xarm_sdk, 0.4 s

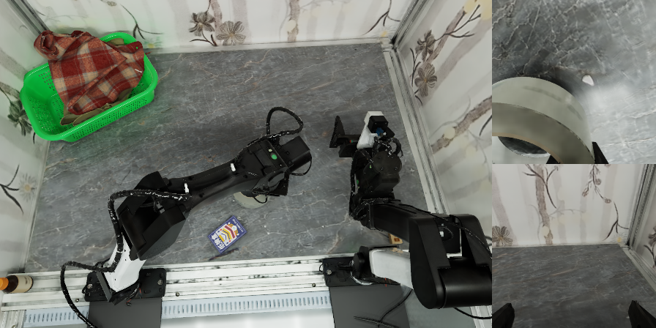R 359 -311 160, 100 -3 -9, -4 -100 -2, 96. L 229 -76 54, 9 -7 -99, -21 -98 5, 24. Camera -13 -8 865, 36 -1 -93, -6 -100 -1
right.set_servo_cartesian([359.5, -311.1, 160.5, -167.4, -84.9, -14.5])
right.set_gripper_position(850)
left.set_servo_cartesian([228.6, -76.2, 54.3, 177.1, -5.8, -12.1])
left.set_gripper_position(211)

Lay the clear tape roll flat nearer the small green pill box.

right.set_servo_cartesian([359.5, -311.1, 160.6, -167.3, -84.9, -14.6])
left.set_servo_cartesian([227.9, -68.6, 36.8, 180.2, -4.4, -12.4])
left.set_gripper_position(0)
